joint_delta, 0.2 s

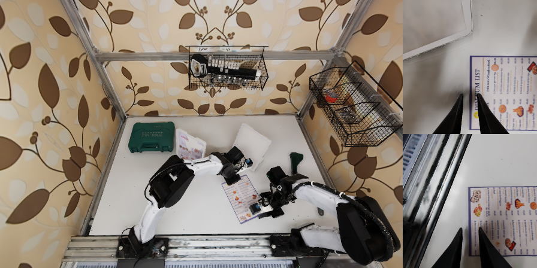R joints 17 74 30 -48 -29 -93, 124 -181 32, -18 46 -87, 94 34 -1, 27. L joints -51 125 87 -31 6 16, 297 -92 24, 15 -38 -91, -93 -36 0, 24. Camera -125 62 885, 63 0 -77, -1 -100 -1

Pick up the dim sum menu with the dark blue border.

R488517495516501482499 L498501497503500498501
